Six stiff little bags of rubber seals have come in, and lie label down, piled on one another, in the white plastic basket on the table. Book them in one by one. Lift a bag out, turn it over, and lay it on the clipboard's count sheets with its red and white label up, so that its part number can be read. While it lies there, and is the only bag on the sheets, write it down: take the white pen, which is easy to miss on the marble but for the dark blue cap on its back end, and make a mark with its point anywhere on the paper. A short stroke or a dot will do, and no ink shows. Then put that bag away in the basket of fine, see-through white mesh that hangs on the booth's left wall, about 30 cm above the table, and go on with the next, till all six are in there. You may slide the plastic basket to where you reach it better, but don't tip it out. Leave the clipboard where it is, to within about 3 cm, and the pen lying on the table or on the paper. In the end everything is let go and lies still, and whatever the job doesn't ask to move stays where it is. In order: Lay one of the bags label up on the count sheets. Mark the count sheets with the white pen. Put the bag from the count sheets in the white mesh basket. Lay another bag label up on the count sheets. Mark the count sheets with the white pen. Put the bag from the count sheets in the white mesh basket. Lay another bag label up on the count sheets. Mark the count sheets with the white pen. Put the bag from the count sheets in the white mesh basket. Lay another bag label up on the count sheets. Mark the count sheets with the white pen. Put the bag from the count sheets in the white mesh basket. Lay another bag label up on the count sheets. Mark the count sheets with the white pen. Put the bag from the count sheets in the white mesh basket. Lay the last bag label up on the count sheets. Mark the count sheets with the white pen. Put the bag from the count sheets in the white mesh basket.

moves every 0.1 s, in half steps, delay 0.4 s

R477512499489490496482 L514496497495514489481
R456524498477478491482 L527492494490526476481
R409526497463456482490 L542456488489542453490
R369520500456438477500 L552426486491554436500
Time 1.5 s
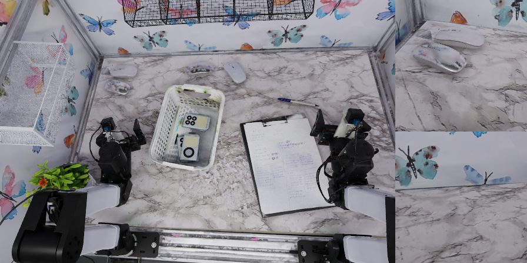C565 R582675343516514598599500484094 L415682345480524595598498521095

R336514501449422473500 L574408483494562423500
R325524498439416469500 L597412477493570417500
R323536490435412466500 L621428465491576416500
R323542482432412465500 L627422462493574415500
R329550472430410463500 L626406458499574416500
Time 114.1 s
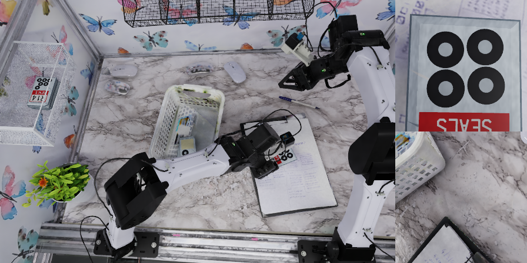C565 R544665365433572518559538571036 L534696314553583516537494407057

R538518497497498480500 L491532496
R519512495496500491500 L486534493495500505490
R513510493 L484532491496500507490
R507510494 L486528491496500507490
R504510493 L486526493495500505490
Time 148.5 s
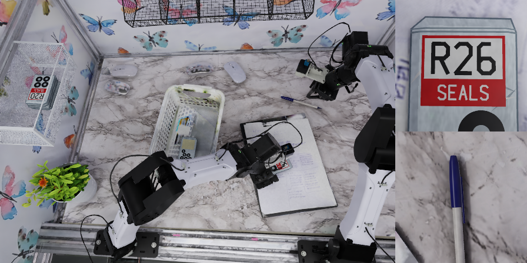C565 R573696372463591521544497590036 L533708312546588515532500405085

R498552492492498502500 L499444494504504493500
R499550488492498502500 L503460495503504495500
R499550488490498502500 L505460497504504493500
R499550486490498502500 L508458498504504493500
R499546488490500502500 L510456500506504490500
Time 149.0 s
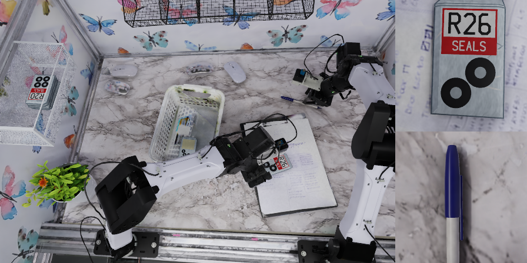C565 R573705374462590521540496591036 L526696311543589515534500406085

R499546488490500502500 L510458500506504490500
R499544486490500502500 L513460501506504490500
R500530490492500502500 L510474500503502493500
R499512496 L508490500
L508496498
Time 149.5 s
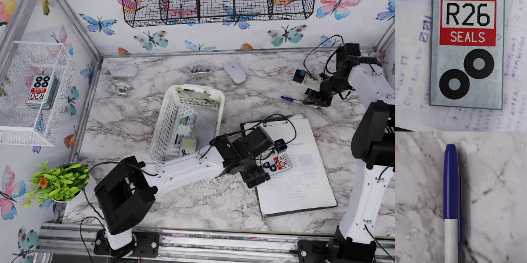C565 R573707374461590521540496592036 L525695310542589515534499406085

L508496500
L506498499
hold
L500506498
L500506500
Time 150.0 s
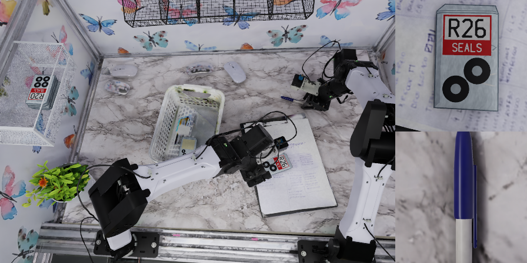C565 R573712372460590517540500592036 L525691310545588516533500406085

L500506500
L500506500
L500506500
L500506500
L500506500
L500506500
L498504500
L498506500
L500504500
L500504498
L500504500
R502500500500500500488 L500504500
R502502500500500500488 L500504500
R502502500500500500469
R500502498500500500475
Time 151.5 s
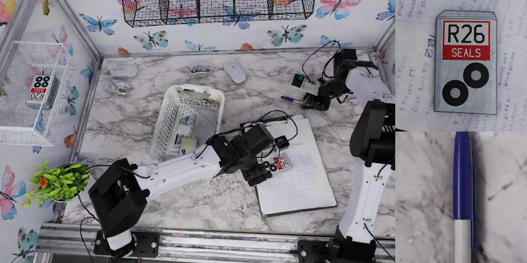C565 R573712372460590517540500592036 L526690310546587516533500406085

R500486498500500500492
R498470499500500502493
R488434501511498512493
R478400501520498522493
R458380487530496542493
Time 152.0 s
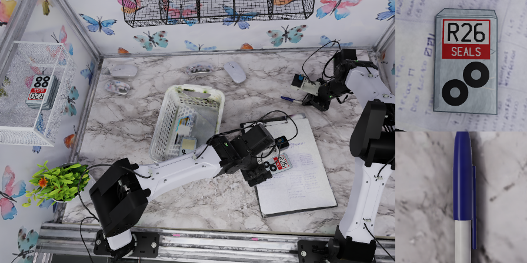C565 R572712372460590517540500592007 L526691310546588516533500406085

R447362475542496558493
R440368463550496573493
R435380458554496580493
R434396454552496580493
R436400453552496580493
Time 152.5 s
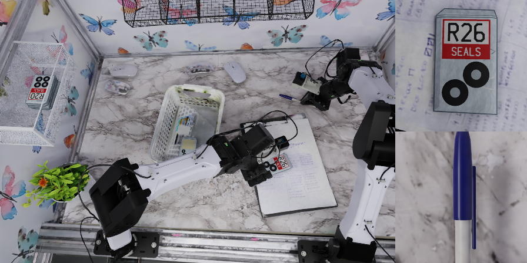C565 R569705369450584520540501592007 L526691310546588516533500406085

R443410458547498571493
R452420460543498562493
R467448475535498545493
R480474484528498531493
R491490496521498518493 L511506504503500497500
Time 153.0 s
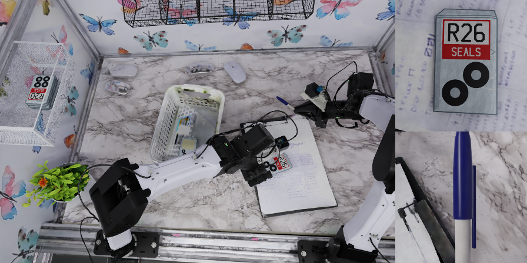C565 R557695355420549534541503591007 L526691310546588516533500406085

R495508497514498509493 L523512509504500493500
R497518497508498506493 L547536518506502488500
R496520493505498505493 L569554521508502482500
R498512490503498505493 L571566520508502482500
R500506490503498505493 L567564515506502482500
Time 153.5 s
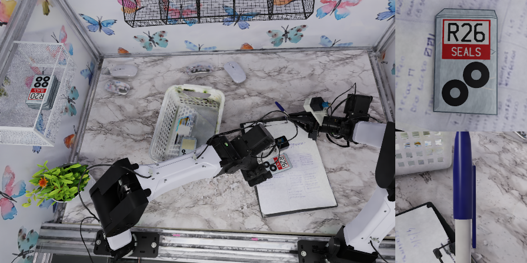C565 R552694350412526540541501591008 L526691311546587516533500406085

R505508485 L552542511507502484500
R508508482 L539528507506502488500
R514508480 L528508504504500489500
R516508482 L521504501502500491500
R513508485 L514504499
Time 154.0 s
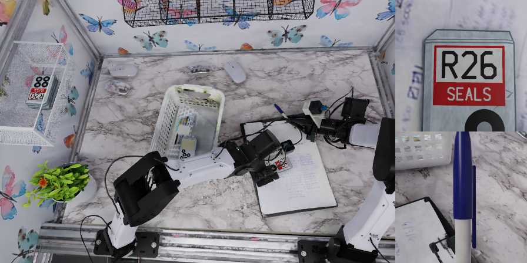C565 R552697350411524539540500591008 L534704313549586517532500405085

R507508488 L510504498
R504508491494502499493 L509504496
R504508493494502499493 L507504496
R504508493494502499493 L507504496
R504508493494502499493 L507504496
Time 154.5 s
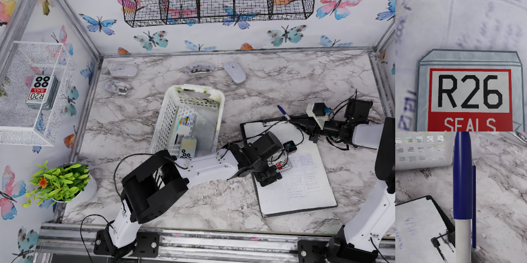C565 R554697349411521539540498592008 L538708315552584518533500405085

R504508493494502499493 L505504495
R503508493494502499493 L503504495
R501508496495502497493 L499504496
R501508496 L498504499
R501508496 L498504499
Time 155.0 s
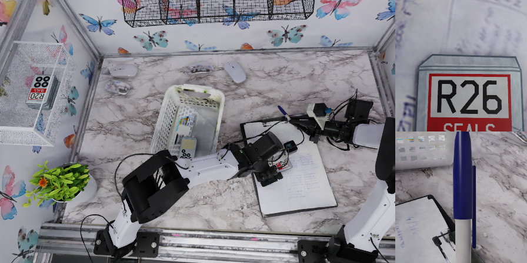C565 R554697349410521539539498592008 L538708315553583518533500405085

R501508498495502497493 L498504499
R501506498493502497493 L498504499
R501506498494502499493 L498504499
R501506498496502499493 L498504499
R501508498 L498504499
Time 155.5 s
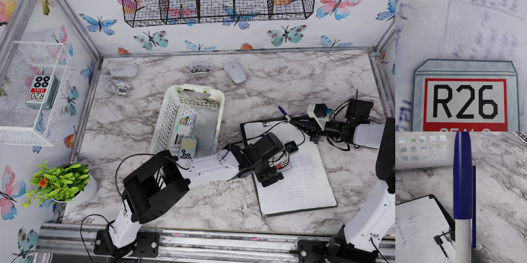C565 R554697348410521539539498592008 L539708314553583518532500405085

R501506498 L498504499
R501506498 L498504499
R500506498 L498504499
R500506498 L498502499
R500504498 L498502499
R500504498 L498502499
R500504498 L498502499
R500504498 L498502499
R500504498 L498502499
R500504498 L498502499
R500504498 L498502499
R500504498 L498502499500500502461
R500504498 L498502499500500502461
R500504498 L498502499500500502478
R500504498 L496502499500500502489
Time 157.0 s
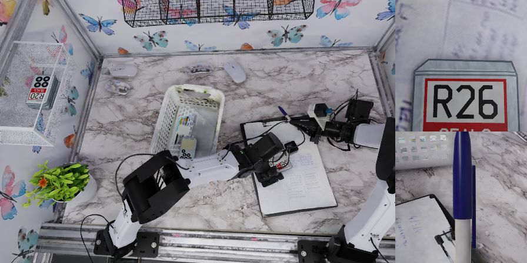C565 R554697348410521539539499592007 L539708314553583518532500405085

R500504498 L496502499500500502489
R500504498 L496502499500500502489
R501500494493502497493 L496502499
R500496490488502494493 L496502499
R507498496479502480493 L494494499
R514498505474500467493 L491486498
R528512531469496446493 L478454503500492502490
R540522548467492430493 L466420506502484501490
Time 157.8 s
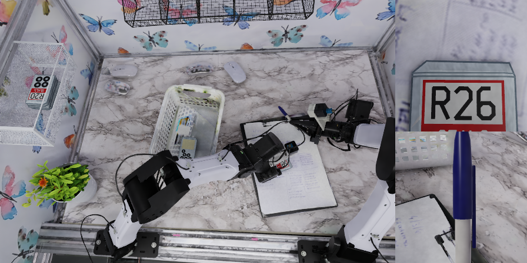C565 R554697348410521539539499592007 L539708314554582518532500405057

R547526567469488419493 L439372512506472499490
R545534568466486417493 L427328523512462491490
R537532569470486423493 L417300534519456483490
R534524574477488429493 L413296541522452480490
R522516569490490449493 L389328544521450483490
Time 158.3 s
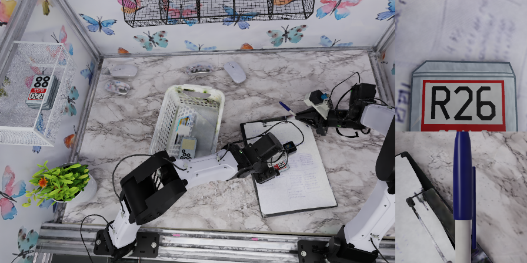C565 R560699353420549535544507590007 L537708313551584517533499406057

R510510561501490467493 L370358549517448486490
R499508539507492486493 L349388550516448488490
R489502533514492497493 L343398549516450488490
R484494526515492503493 L340402546518452488490
R479490525516492507493 L342402543518454488490
